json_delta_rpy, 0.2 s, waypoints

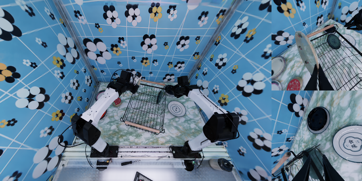R 441 -277 188, 57 -4 -82, -72 -49 -49, 28. L 409 60 292, 57 -53 -63, -70 -72 -3, 4. Camera -47 67 798, 64 1 -77, 1 -100 0

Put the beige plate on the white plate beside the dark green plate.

{"right": {"position": {"x": -19.3, "y": 11.2, "z": 3.3}, "rotation": {"roll": -7.6, "pitch": 5.6, "yaw": -0.3}, "grip": 0.31}, "left": {"position": {"x": 3.1, "y": 45.4, "z": 0.0}, "rotation": {"roll": 6.6, "pitch": -6.3, "yaw": -0.8}, "grip": 0.00}}
